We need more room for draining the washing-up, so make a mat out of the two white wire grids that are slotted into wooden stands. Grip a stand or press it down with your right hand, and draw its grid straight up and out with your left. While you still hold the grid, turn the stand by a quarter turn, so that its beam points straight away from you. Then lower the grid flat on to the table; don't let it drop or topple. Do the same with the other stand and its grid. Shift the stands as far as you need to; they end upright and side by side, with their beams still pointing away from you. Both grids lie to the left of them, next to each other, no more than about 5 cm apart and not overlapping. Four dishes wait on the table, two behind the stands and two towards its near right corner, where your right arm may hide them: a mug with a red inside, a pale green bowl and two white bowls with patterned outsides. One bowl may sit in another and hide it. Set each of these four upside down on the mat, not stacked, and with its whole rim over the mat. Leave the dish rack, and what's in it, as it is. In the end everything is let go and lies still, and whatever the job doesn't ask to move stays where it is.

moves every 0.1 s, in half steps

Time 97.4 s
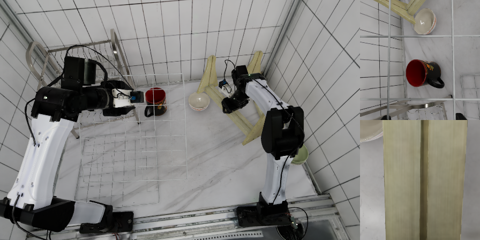C557 R556696391484596522589505546047 L459626354550567555500563423053

R585484568524554498490
R569490561522542499490
R565508559520538498490
R564520561518534497490
R566524562516534496490
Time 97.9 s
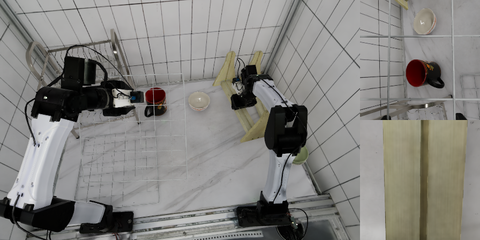C557 R569700397492596527598502522047 L459626354550567555500563423053

R565532563518530497490
R558530564518526497490
R541510561523518497490
R525504552523510497490
R516500544523506497490
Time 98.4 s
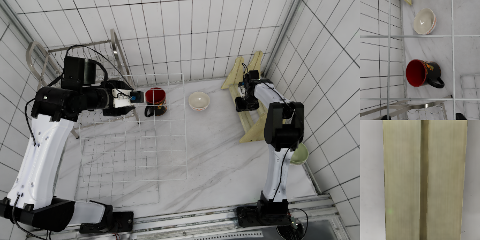C557 R576711401497596527599501510047 L459626354550567555500563423053

R510498538520504498490
R511506529517504498490
R511508529515504497490
R509506528515502497490
R511502529515502497490
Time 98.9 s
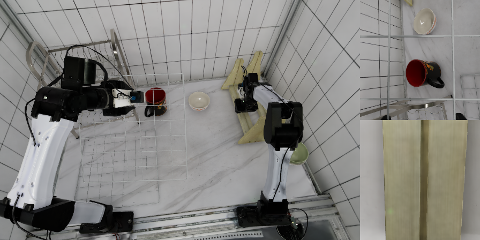C557 R576715402497596528600500510047 L459626354550567555500563423053

R509504524514502499490
R509506521513502498490
R510504519510502499490
R511504518508502498490
R510506515508502498490
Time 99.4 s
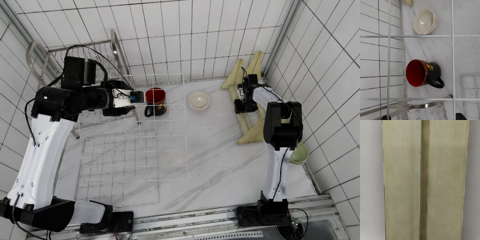C557 R576716403497595530600500510047 L459626354550567555500563423053

R511502513508502498490
R511502513508502498490
R509502512508502498490
R509502512508502498490
R509502512508502498490
R509502512507502500490
R509502512507502500490
R509502512507502500490
R509502512507502500490
R509502512507502500490
R509502512507502500490
R509502512507502500490
R509502512507502500490
R509502512507502500490 L524510514499494497490
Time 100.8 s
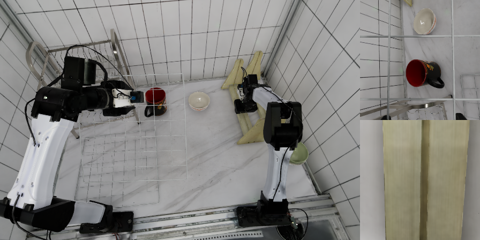C557 R576716403497595530600500510047 L459626354550567555500563423053

R509502512507502500490 L549522526499486497490
R509502512507502500490 L552524530499486497490
R509502512507502500490 L556530530498486496490
R509502512507502500490 L556530528498486496490
R509502512507502500490 L565534524498490496490
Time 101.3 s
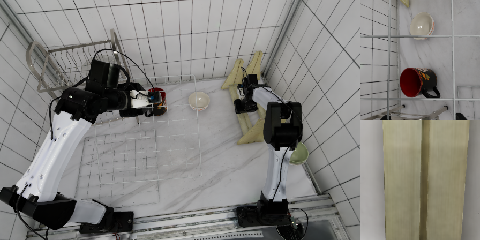C557 R576716403497595530600500510047 L471633357548569554503560420053

R509502512507502500490 L557526517499492497490
R509502512507502500519 L553528520499492497490
R509502512507502500519 L558530520499490497490
R509502512507502500517 L572536516499492497490
R505500507 L558530515499494497490
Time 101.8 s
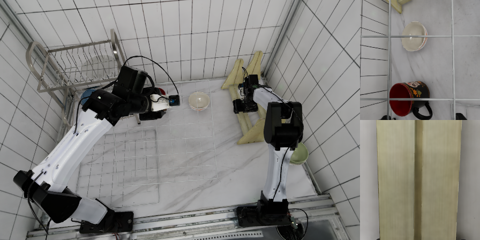C557 R577717404497594533600500509064 L484642358547571552504557418053

R502492497498502499511 L556532514499492497490
R502482489494502499511 L558530515500492496490
R501474482491500499507 L571538513500492496490
R501472482491500499500 L560532512500494496490
R501456487494500499500 L557534513500492496490
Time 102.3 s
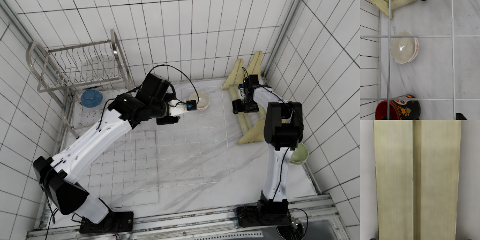C557 R577717403497595530600500509075 L496650359547573550506554416053

R501440494 L559532514502492497490
R500422500 L572538512503492495490
R500422507 L558532511502494497490
R501418510507500500500 L556536507502494497490
R499414509510500499500 L556536507502496497490
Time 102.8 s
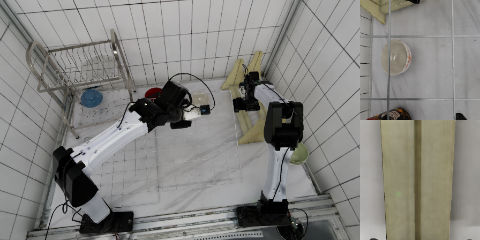C557 R577713402497596527600500508075 L507659359546574550507552415053

R501402514512500500500 L568544503500498496490
R500404516513500498500 L557540501
R500404516514500499500 L543552502495498497490
R499412513514500499500 L532558505493498496490
R500418512512498500500 L528556507493498496490
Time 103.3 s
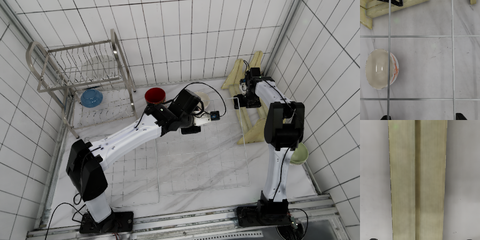C557 R577708403497596527600500508075 L515670359546576547508549413053

R500422512513498498500 L523570504489500496490
R500426512513500498500 L518578501482502494490
R500436507512500500500 L513558501486502492490
R500436507512498500500 L511562502483504493490
R499436509512498500500 L506566506479502492490
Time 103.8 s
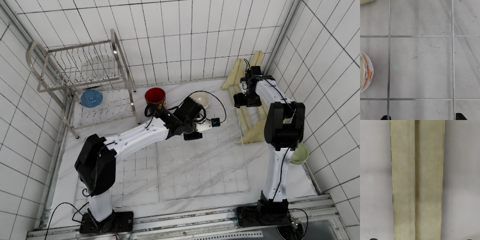C557 R577706403498596528600500508075 L517684358546580539507540409053

R499436509512500500500 L505550507483502493490
R499440509512500500500 L504562505478502494490
R500456507510500499500 L505570499476502493490
R501480503 L505580499472502493490
R500504500 L503586499469502494490
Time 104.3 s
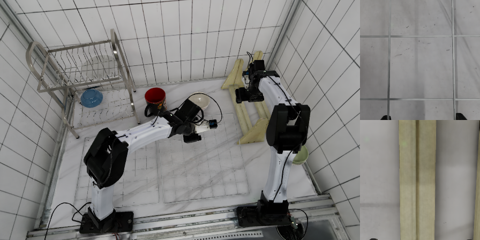C557 R577696405498594534600499508075 L517697360547584528508527404053

R499516497 L501562498475502495490
R498514499 L504550498478502494490
R500514500 L507538500482502492490
R500514500 L509532501483502493490
R500514500 L508530502485502494490
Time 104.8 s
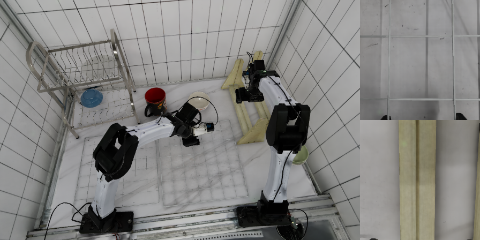C557 R577696405498594534600499508075 L516709359546587517509514401053

R500514500 L507522504488502493490
R500514500 L509514505492502493490
R500512500 L508508507494502494490
R500512500 L508508507494502494490
R498508499 L508510507493502496490
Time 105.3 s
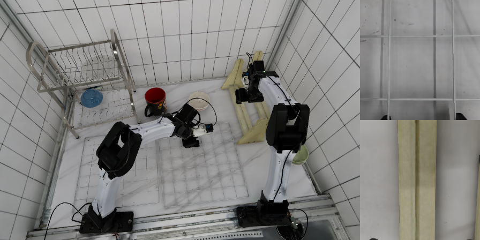C557 R577698405498594533600499508075 L516713359548587513509510401053

L505512507493502496490
L506508506495502497490
L501508505
L503506506497502498490
L503504506
